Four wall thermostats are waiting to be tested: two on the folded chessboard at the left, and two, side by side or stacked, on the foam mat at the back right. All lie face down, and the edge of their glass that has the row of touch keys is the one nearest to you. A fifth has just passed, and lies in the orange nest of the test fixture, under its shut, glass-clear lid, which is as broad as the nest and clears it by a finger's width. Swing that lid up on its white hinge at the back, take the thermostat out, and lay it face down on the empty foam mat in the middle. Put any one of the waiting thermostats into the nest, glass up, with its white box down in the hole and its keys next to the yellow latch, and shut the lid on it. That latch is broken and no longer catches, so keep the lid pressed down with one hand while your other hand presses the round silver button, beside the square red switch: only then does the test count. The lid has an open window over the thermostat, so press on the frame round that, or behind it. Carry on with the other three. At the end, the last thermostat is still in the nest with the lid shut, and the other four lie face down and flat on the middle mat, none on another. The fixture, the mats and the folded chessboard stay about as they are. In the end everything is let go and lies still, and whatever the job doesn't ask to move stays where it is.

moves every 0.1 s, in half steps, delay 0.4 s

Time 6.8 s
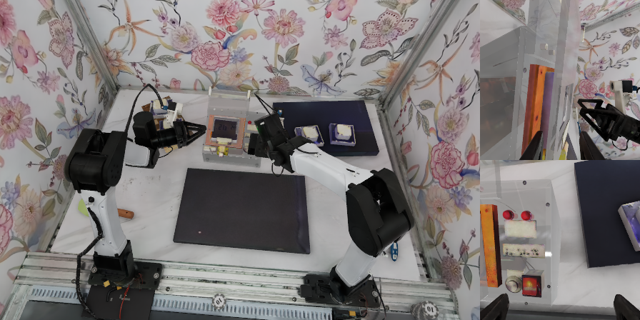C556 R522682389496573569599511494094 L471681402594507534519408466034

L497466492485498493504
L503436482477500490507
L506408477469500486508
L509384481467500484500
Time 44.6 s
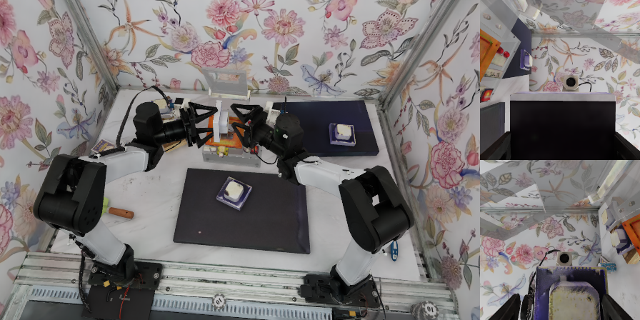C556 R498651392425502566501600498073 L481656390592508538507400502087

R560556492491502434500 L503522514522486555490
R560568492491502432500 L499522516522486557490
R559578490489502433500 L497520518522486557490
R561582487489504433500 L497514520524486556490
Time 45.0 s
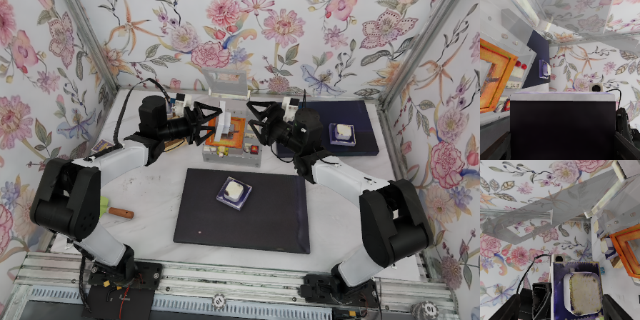C556 R508648391428513568520598502073 L483659393586525545532405493087

R561582489491506430460 L496516522524486556490
R561578489493506430460 L494522525522486557490
R561574489495506430460 L492526527522484557490
R561576489495506430466 L492530531520484557490
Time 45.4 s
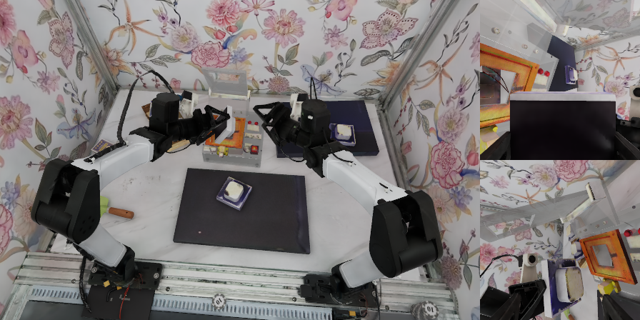C556 R514653390433532567543590500073 L485663394576541551553416487087

R557576490495506432475 L490532531520484559490
R555574490495506432500 L488528533520484559490
R553574490495506432500 L486524533522482557490
R547572489495506434500 L484520533522482553490
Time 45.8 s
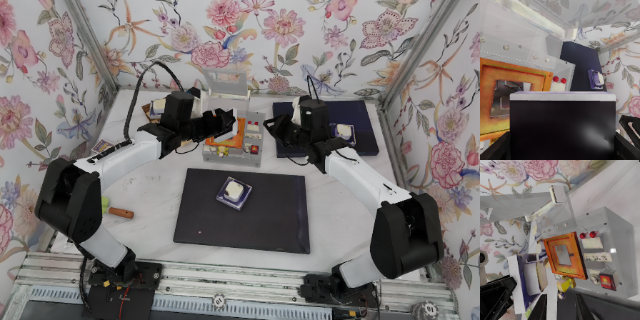C556 R521662389447550568568573498004 L487666395561553559574436481087

R539564491494506446500 L484512527517486541490
R538564493493506452500 L484506527517486535490
R538564493491504457500 L484500525514488531490
R535564491489504459500 L488498525514488529490
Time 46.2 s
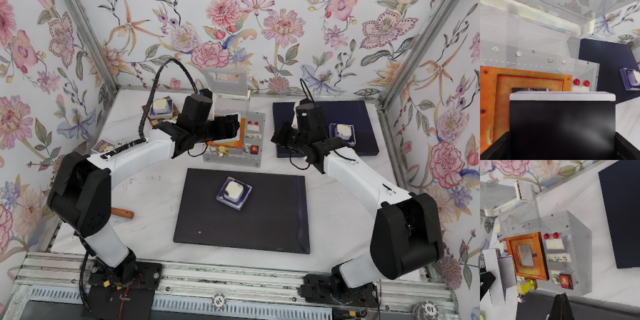C556 R527668388465562570586552497000 L488672398543561566589460480087

R531562490489504463500 L490500523512488525490
R527558488490504467500 L491500519512490521490
R525558486490504467500 L489500519512490523490
R527560486488504467500 L489498519512490525490
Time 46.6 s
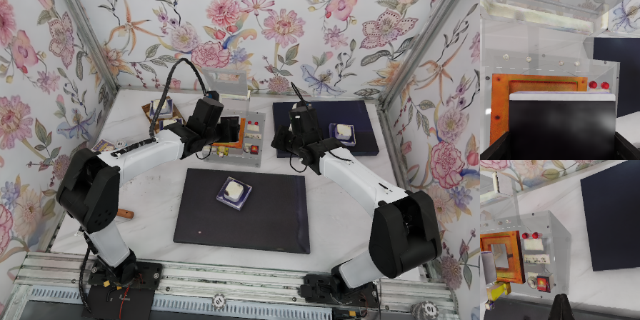C556 R531672388478566572594535496000 L487674400530563572595477481087

R529564484485504463500 L491496521514488529490
R527562484486504469500 L491494517512490523490
R523554484486502475500 L489494515509490517490
R521546484487502481500 L487492513507492510490
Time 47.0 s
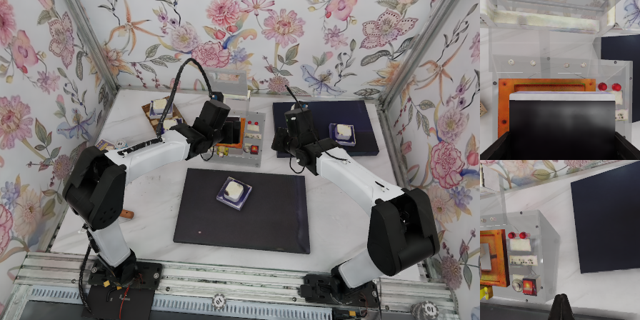C556 R532673389485566573596526496000 L487676401523563574597487481087

R519546485487502485500 L489492513504492506490
R517546485487502485500 L491492513504492504490
R515546485487502487500 L491492511502492504490
R513542485487500489500 L493494509502494502490
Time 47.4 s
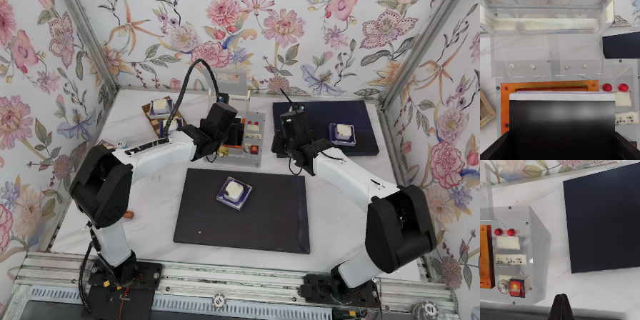C556 R533675389491568573598519495000 L487676401517562577598496482087

R509528487491500493500 L494498504
R504512494 L496502502
hold
hold
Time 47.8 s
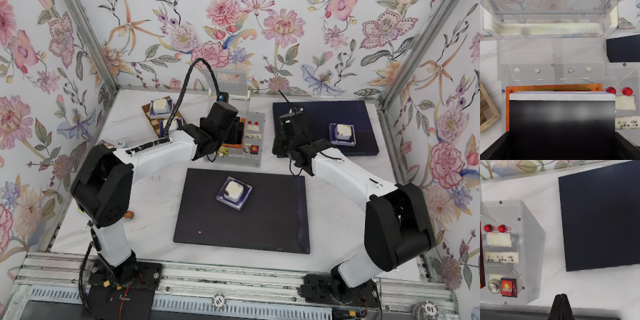C556 R535679388495571570599514493000 L487675402514561578599498484087

hold
hold
hold
L498504504
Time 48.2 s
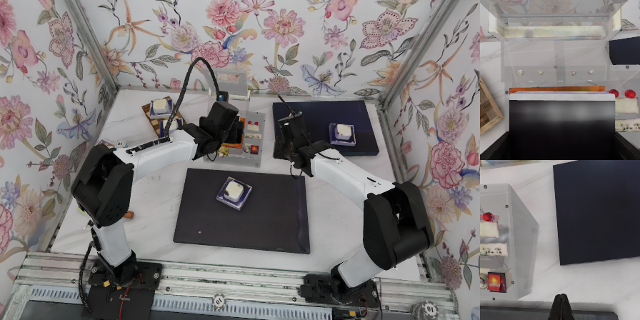C556 R535681387496572569599512493000 L486675403513561578599499485087

L496510506498498500490
L497514508
L497516508496498502490
L498510504
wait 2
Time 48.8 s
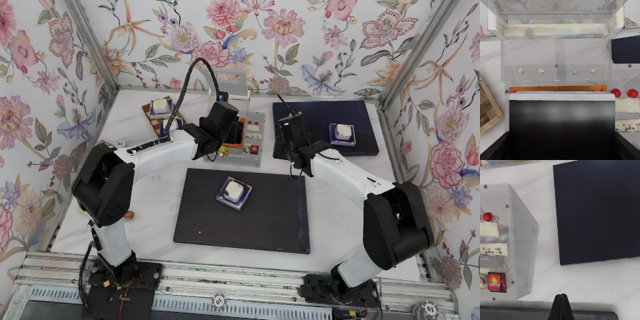C556 R535681387496572569599512493000 L486676403512561578599499485087

hold
hold
L500506502500498496490
L500516502498496496490
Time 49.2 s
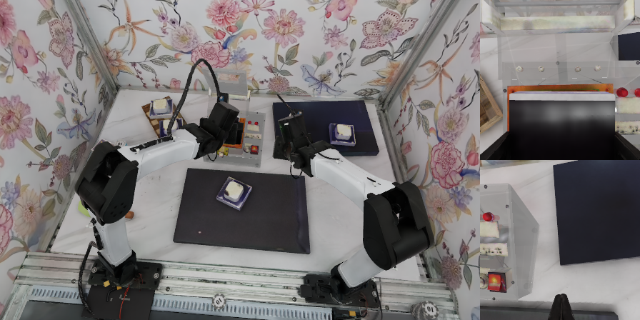C556 R535681387496572569599512493000 L486678404512562577599500486087

L500520502496496496490
L500522500
L500518500
L500514500498500500490
L500520504
L500524506496498502490
L501528508
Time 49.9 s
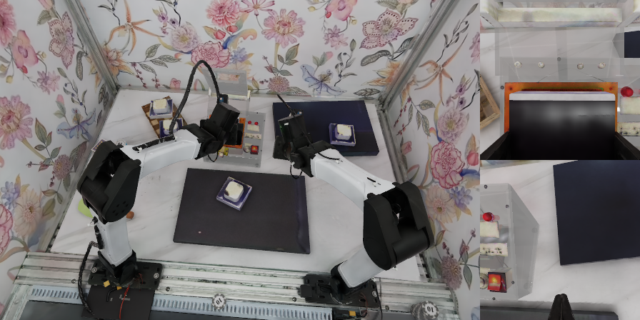C556 R535681387496572569599512493000 L486680404511563577599499487087

L501526508
L501520508
L500510506
L502502504
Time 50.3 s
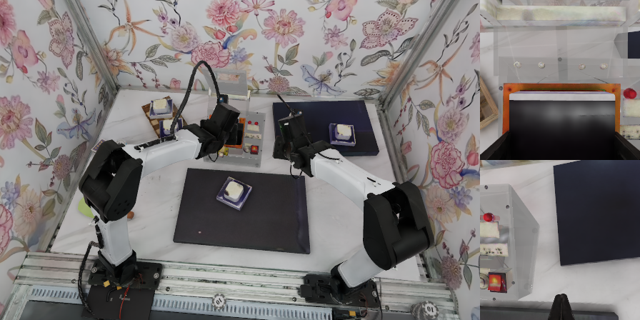C556 R535681387496572569599512493000 L486682405510564576599499488087

L502500502
hold
L500504500
hold
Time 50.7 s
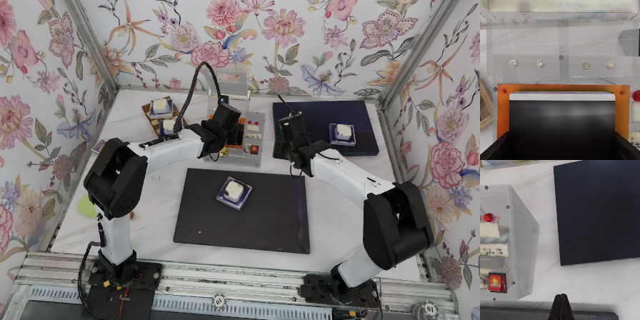C556 R535681387496572569599512493000 L486683406509564576599499489087

hold
L502504500
hold
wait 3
L502502500500500498514
